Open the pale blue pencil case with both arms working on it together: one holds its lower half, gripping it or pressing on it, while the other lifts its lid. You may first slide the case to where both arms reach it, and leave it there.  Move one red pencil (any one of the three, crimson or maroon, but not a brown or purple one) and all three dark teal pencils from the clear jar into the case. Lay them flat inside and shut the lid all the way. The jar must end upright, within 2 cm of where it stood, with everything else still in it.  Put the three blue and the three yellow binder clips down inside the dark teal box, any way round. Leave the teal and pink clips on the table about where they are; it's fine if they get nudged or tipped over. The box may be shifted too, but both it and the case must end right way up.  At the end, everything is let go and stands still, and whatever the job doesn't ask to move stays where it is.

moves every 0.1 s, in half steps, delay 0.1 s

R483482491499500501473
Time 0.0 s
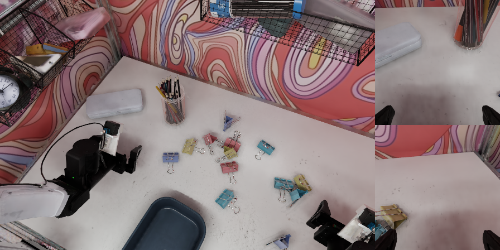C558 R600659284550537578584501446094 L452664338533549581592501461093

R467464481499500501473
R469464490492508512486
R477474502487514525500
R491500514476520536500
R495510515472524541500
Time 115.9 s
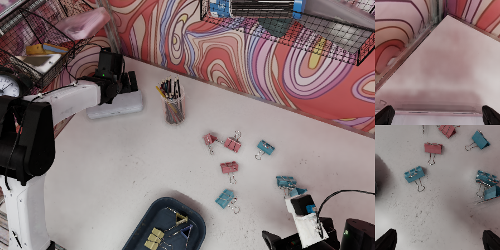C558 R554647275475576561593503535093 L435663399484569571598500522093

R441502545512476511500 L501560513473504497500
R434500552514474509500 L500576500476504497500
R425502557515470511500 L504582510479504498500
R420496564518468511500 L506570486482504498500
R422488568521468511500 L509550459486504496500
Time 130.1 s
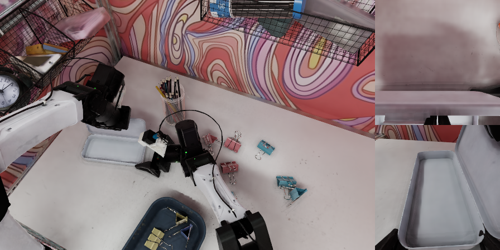C558 R461676334408535515517502598085 L448657351505593535599500488000

hold
hold
R499500499500500500514 L495480480501502501514
R500500500500500500510 L495458459501500501509
R500498500500500500507 L492438440501500499506
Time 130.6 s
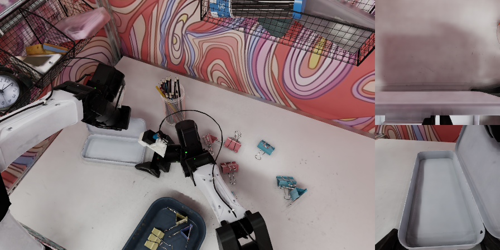C558 R461677334408535515517502598090 L447657350504594535599500488007

R527488497 L503428449512506492500
R553478493 L515434462519510485500
R563452492 L527462479522516483500
R565424495 L536480492525518483500
R564398502 L540486502526520481500
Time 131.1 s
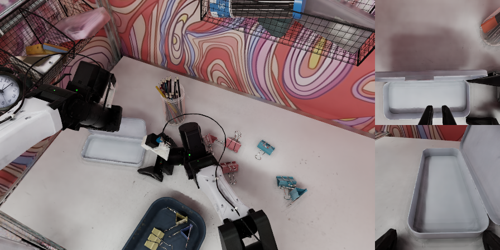C558 R464677331408536514515502599093 L447646344510590542599496485009

R548398505 L535484506523516484500
R548380505510504505500 L536476510528518483500
R552368504514506506500 L539472513532518482500
R564360502515508505500 L542472511534520480500
R550368511519506507500 L536470510529516484500
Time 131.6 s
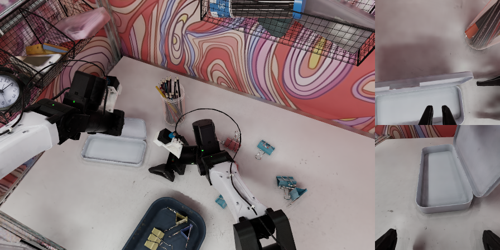C558 R474671330409539515520510597093 L451647345521584550597491476009

R560372513519510507500 L538468512531518483500
R566384508518512505500 L539468510533518483500
R579388504515516505500 L542470508536520481500
R565392512518512505500 L536468507531518483500
R569384516521514505500 L539462510533518483500
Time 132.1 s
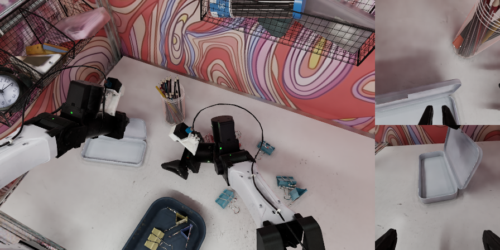C558 R486662329410539522527510596093 L454646346531575559594487467009

R569382513521516505500 L540458512536520483500
R579382507518518505500 L541462509539520484500
R565388512520516504500 L537464505533518486500
R569386513521518502500 L538460506535518485500
R570388509518518502500 L539456508538520485500
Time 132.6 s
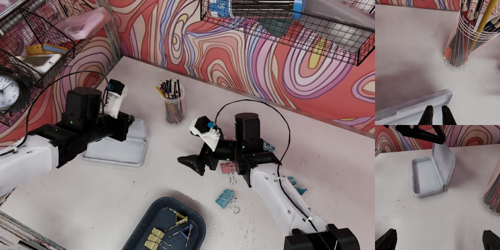C558 R499653330412537531536509593093 L458646348540565565590487458009

R582390504517520501500 L542456505542522484500
R568398509518518502500 L538458503536518486500
R573398506517518501500 L538458503536518486500
R573398504517520501500 L541458506538520485500
R579396501516520499500 L541464503539520486500
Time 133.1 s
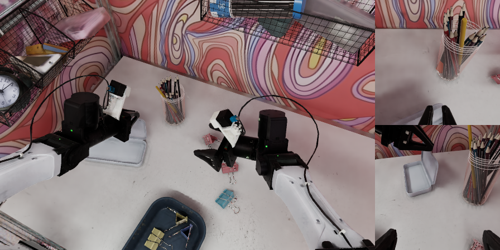C558 R511645331415536540545508589093 L462643350549551571585489449009

R568400501516518499500 L537474502530518489500
R564404502516516499500 L534474499529518490500
R551416497513514499500 L531472499527516491500
R547424495510514499500 L529476496527516491500
R546426494510512499500 L526482493523514493500
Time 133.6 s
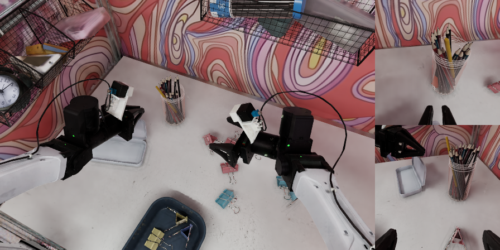C558 R521638332419534548552506585093 L466640352556539574581494442009

R541426495511512501500 L525482491520512493500
R537426493513510499500 L522482491517510492500
R531428493513510499500 L520482490516510494500
R530426494514508498500 L519486488514510495500
R530428494514508498500 L519490488514510495500
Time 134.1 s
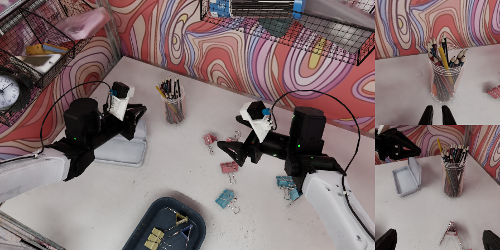C558 R526636332421534551556507583093 L467639353559532574579496439009

R533426495514510498500 L519492488513510496500
R527428494514508498500 L518492487510510496500
R522430494514506498500 L516490485510508496500
R516434494513506499500 L515490487507508496500
R516438494511506498500 L513494485507508496500
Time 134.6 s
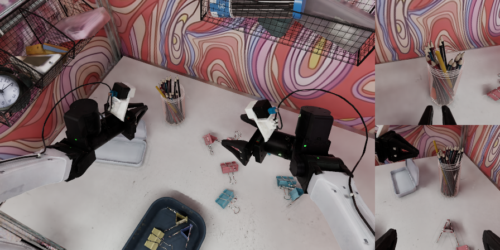C558 R529634332422534552558507581093 L468638353560529574578498438009

R514438495514506498500 L513494485506506497500
R514436495514504498500 L511496488506506497500
R514440495514504498500 L509494492
R509456498510502499500 L503492497
R504476499506502497500 L500496500
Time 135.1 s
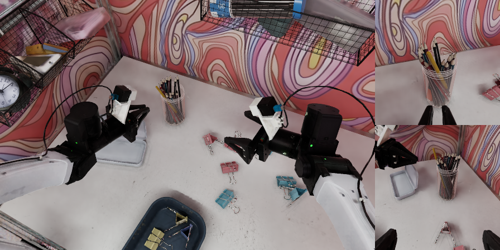C558 R530628331423532555559503581093 L470638352563526573576499435009

hold
R500504503
R499504501
R499504501
R499504501
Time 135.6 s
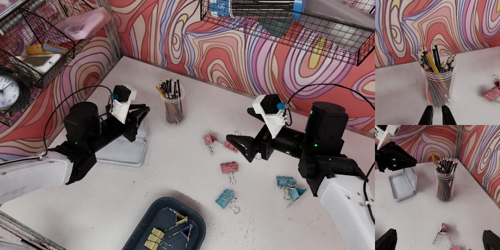C558 R531626331424532556560502580093 L470637352563525573576499435009

R499504501
R499504501
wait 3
L507500507510502496500
L513500515522506491500
L520500522533508489500
L521492524539510486500
L524474524537508488500
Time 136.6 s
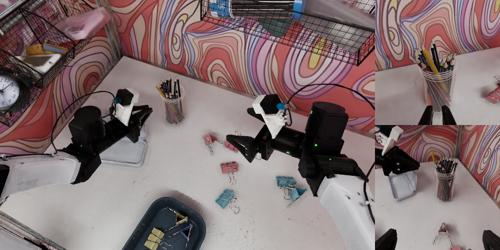C558 R531626331424532556560501580093 L472642353566520573574501433009

R499504501 L523460522532506487500
R499504501 L522458521526504490500
R499504501 L519460518520502493500
R501504501 L519470518514502495500
R500506500 L519480518510502496500
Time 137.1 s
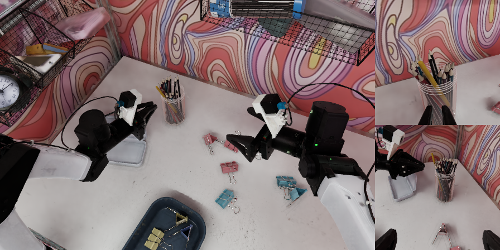C558 R531625331424532556560501580093 L475640356568508573572507431009

R500506500 L520486519507500496500
R500506500 L520490519
R500506500 L515490516
R500506500 L508488515
L502490514
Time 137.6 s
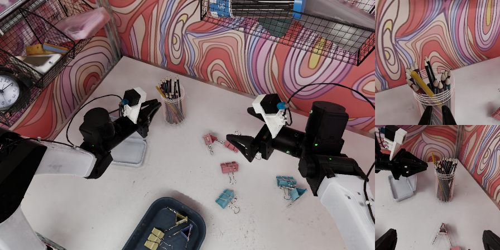C558 R531626331424532556560501580093 L478639358570505572571508430009

L502490511
L502490511
L502490511
L502492511
L501496507
L500498503
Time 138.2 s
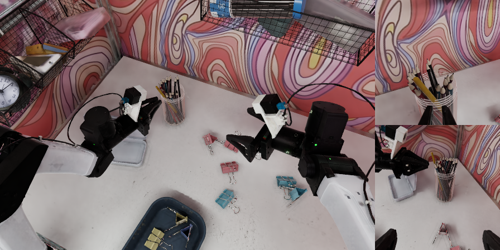C558 R531626331424532556560501580093 L478638359569504572572508431009

hold
hold
L505500506500502500500
L512500511501502501500
L515500513
L515504511500502503500
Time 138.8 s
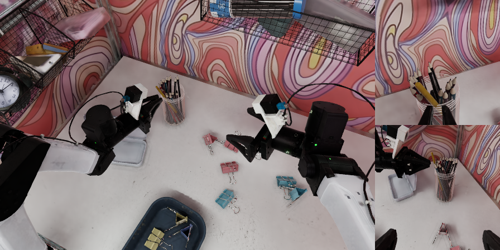C558 R531626331424532556560501580093 L479637361569503573572509431009

L512506511498502504500
L512510511500502506500
L509512510498502507500
L507516505497502506500
L503514503497502506500
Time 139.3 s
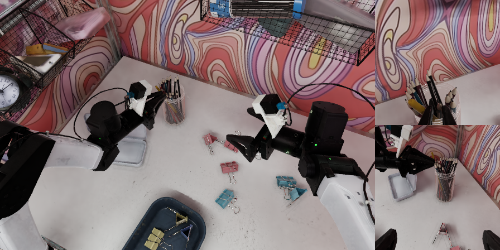C558 R531626331424532556560502580093 L482636363569501572572510431009

L503514500496502504500
L503512500
L501512499
L501512499
L501510499
L501508499
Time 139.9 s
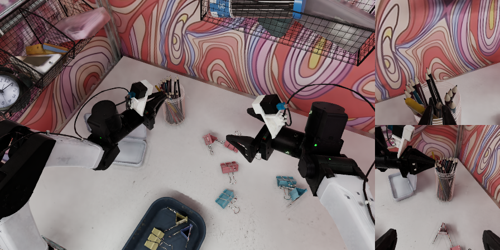C558 R531626331424532556560502580093 L482637363569503572571510431009

hold
hold
hold
hold
hold
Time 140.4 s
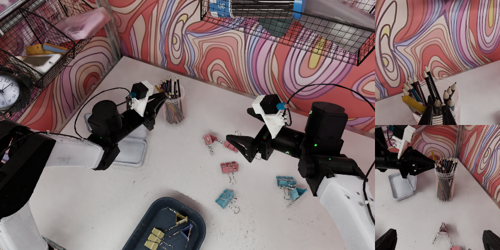C558 R531626331424532556560502580093 L482638363570504571571510430009

hold
hold
hold
L501498504
L503498506
L505498509
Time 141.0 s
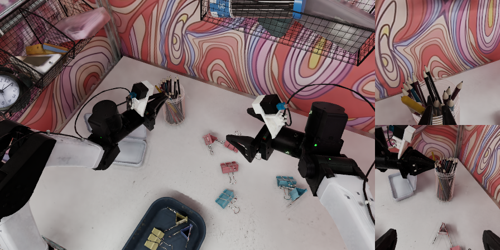C558 R531626331424532556560502580093 L482638363570504571571510430009

L507500507
L510502508
L510504508
L511504506
L510504508
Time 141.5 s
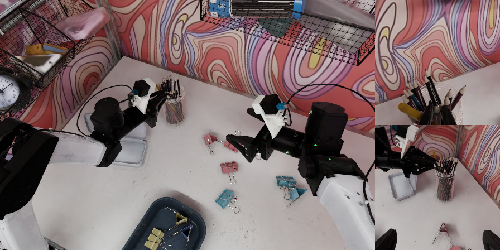C558 R531626331424532556560502580093 L483638365570503571570511430009

L507504505
L504504502
hold
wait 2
L501502501
L503502506
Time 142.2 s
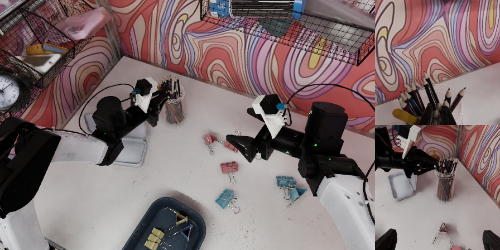C558 R531626331424532556560502580093 L485638366571503571570510429009

L500502506
L500500506
hold
hold
hold
L500500503500500500491
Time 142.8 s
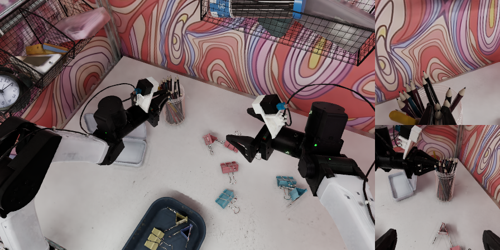C558 R531626331424532556560502580093 L485638366571504571570510429009

L499500501500500500491
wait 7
L499476499
L499454496
L498422489501504501496
L494388481504508502496
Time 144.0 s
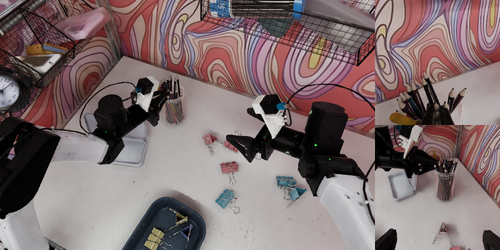C558 R531626331424532556560502580093 L485637366570506571570510429005

L493366474508522503496
L495368467510538508496
L492384464506548513496
L491402460503552516496
L495406450502556517496
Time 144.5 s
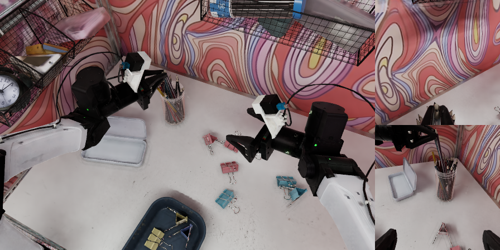C558 R531626331424532556560502580093 L484614364580505560559515421005

L499406442502560517496
L497404438502562517496
L493404433502562517496
L492410432501560516496
L491422433495558515496
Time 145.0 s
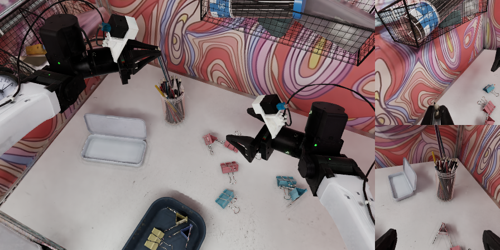C558 R531626331424532556560502580093 L482591360594510534530526408005

L490456441487540515496
L486482445480524513496
L480516451473504521496
L475526461473490530496
L472534469477480537496
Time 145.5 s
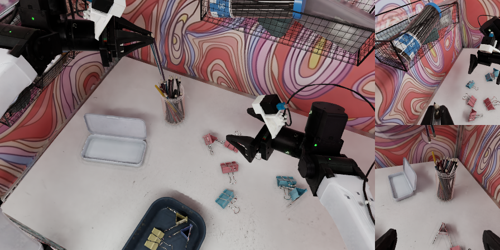C558 R531626331424532556560502580093 L481579353596519518512526404005

L472546475479476543496
L473560476481478547496
L474564475483478550496
L480572472488484552496
L481584474487486555496
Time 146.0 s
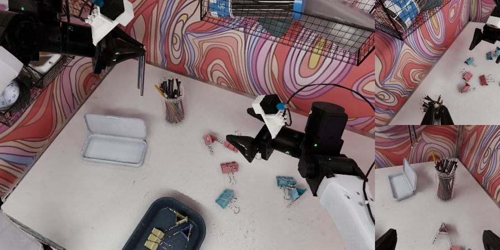C558 R531626331424532556560502580093 L476587351585545528520522405005

L477592475487490555496
L477594478490490555496
L476600479492494553496
L476606476492496553496
L478586479492498542496
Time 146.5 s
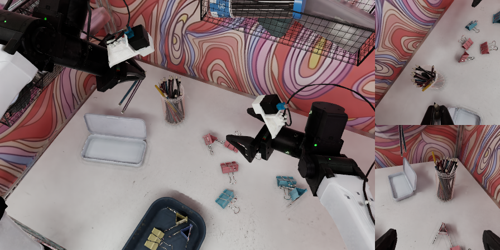C558 R531626331424532556560502580093 L474603347564571530519523405005

L477582480494498541496
L476582479495500539496
L480580478494500535496
L480580475495502534496
L477576478498504534496
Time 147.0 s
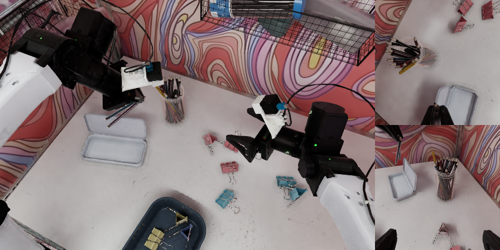C558 R531626331424532556560502580093 L470620344543586526513523404005

L477574478500506533496
L477572478503506533496
L477570478504508534496
L477568478503506533496
L474566477504508531496
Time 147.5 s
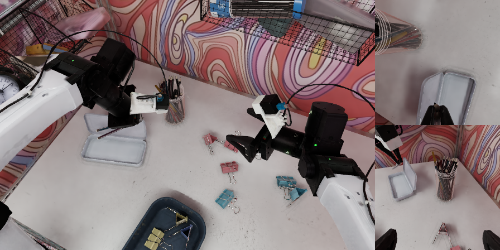C558 R531626331424532556560502580093 L467637339523595522504521402005

L471570477504508531496
L470572476503508530496
L477550480503508521496
L481540485503506519496
L484536488503506516496
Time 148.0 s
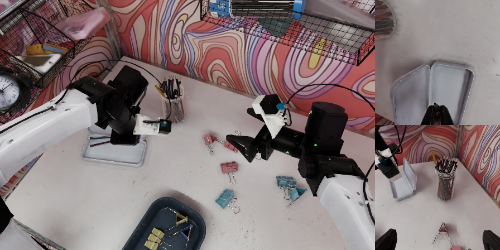C558 R531626331424532556560502580093 L462651335507598521496521402005

L484536485501506516496
L485536481499506514496
L488532484498504513496
L488530484497504511496
L490528482497504511496
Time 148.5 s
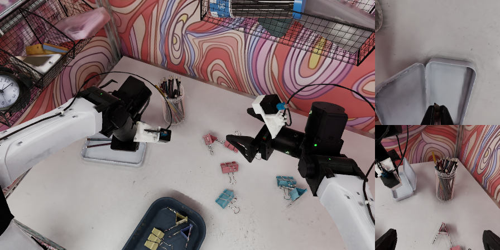C558 R531626331424532556560502580093 L460656335500597523492523403005

L488528481495504510496
L490530480495504510496
L490530480495502510496
L491524481494502508496
L492518483494502505496
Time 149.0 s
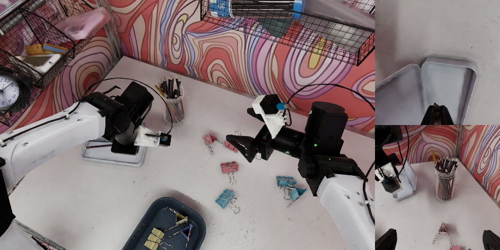C558 R531626331424532556560502580093 L459660334496597524489523403005

L492514485494502505496
L494512484494502505496
L492512483494502505496
L492512483493500504496
L492510483494500503496
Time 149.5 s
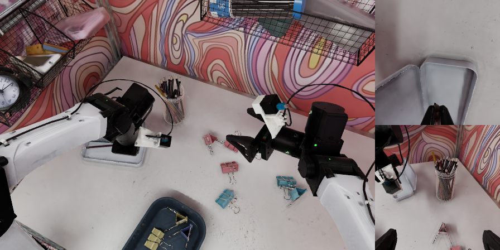C558 R531626331424532556560502580093 L459661334495597524489523403005

L495508486
L496504490
L500498494
L500498497
hold
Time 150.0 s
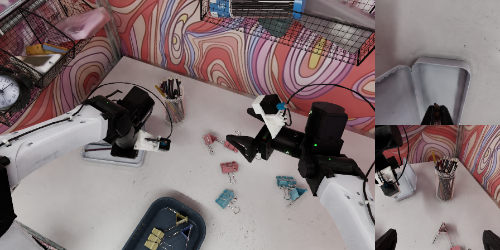C558 R531626331424532556560502580093 L458662332494597522488521403005

hold
hold
L508516515500500503496
L513530526
L514532528
L513532532505498506496
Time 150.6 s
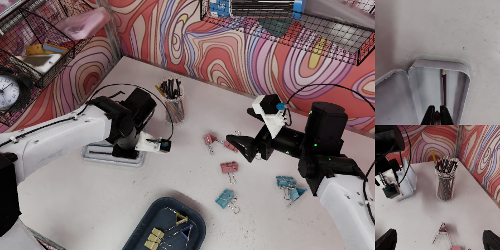C558 R531626331424532556560502580093 L458665332492598519488518402005

L512522535511498509496
L512520535511498512496
L510514532510496508496
L506512527510494508496
L502508526510494508496
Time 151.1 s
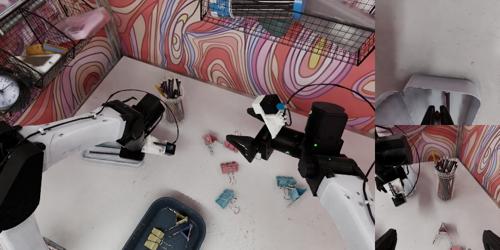C558 R531626331424532556560502580093 L459672334486597519486517403005

L503510524508494509496
L505514523508494509496
L503514521508494509496
L502512520508494509496
L503506521508494506496
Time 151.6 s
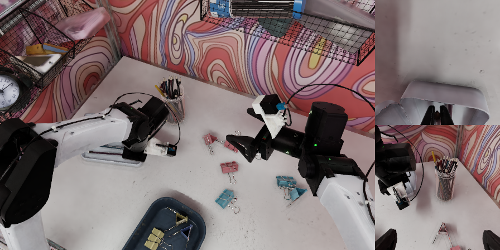C558 R531626331424532556560502580093 L459675335480596520486517403005

L505500520508496503496
L505496520508496500496
L506494519508496500496
L505496517506496500496
L505496517506498500496
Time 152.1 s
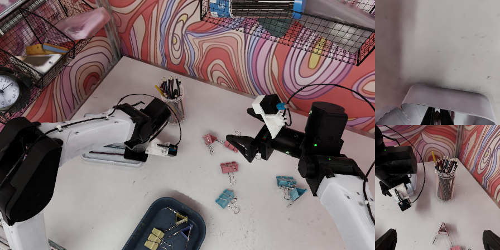C558 R531626331424532556560502580093 L459676336479595522487519403005

L504498513
L500500506
hold
hold
hold
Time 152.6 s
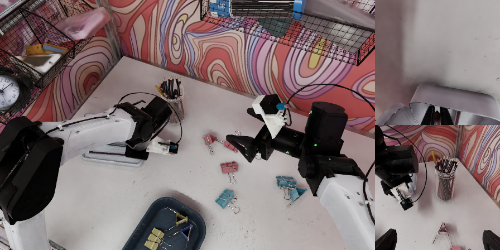C558 R531626331424532556560502580093 L460675338478595523487521403005

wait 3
L500502500500500497496
L500504500
L500504500
L497504497
L496506496
L497506494
L497506494
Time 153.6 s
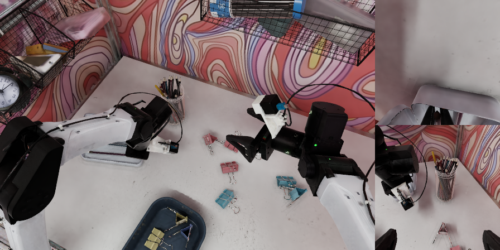C558 R531626331424532556560502580093 L460675338479595524487522403005

L496506493
L495504494
L497502494
hold
hold
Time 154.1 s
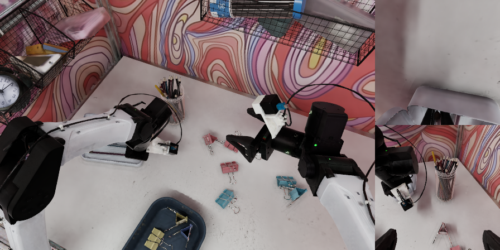C558 R531626331424532556560502580093 L460676337478595524487521403005

hold
L501498499499500499514
L501496499499500499514
L500470497499502499511
L500442497
L499434490490496504500
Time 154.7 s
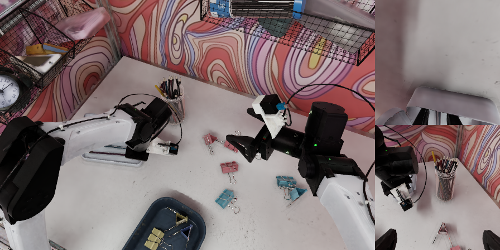C558 R531626331424532556560502580093 L459676337478595522487520403018

L499428487481492509500
L495440477471488516500
L484464458458486522500
L477494451461488522500
L475504455471492518500
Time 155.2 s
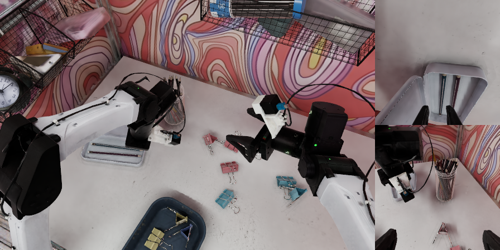C558 R531626331424532556560502580093 L461664337474596512490510401018

L480500466482494510500
L490496482491496505500
L495496491496496504500
L497498494
hold
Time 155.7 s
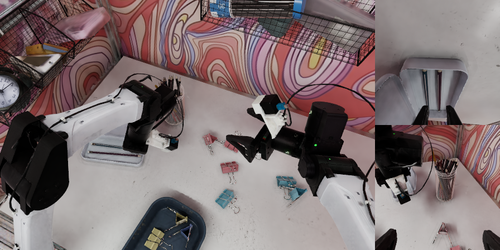C558 R531626331424532556560502580093 L458665333469595502493500400018

hold
hold
hold
hold
hold
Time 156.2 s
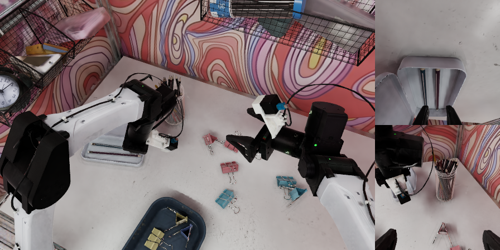C558 R531626331424532556560502580093 L458665332468595501494499400018

hold
L499516501
L497528500
L494538500500502500500
L493536498
L494534500
L494528503
L494528503
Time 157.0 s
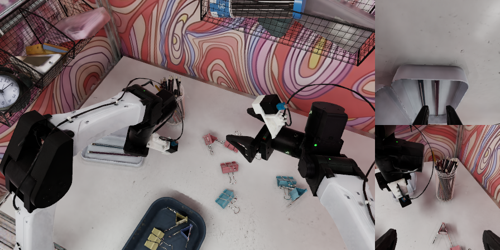C558 R531626331424532556560502580093 L458669332468595501494499400018

L493530501
L493530501500504500500
L490530501
L492526500
L493520501
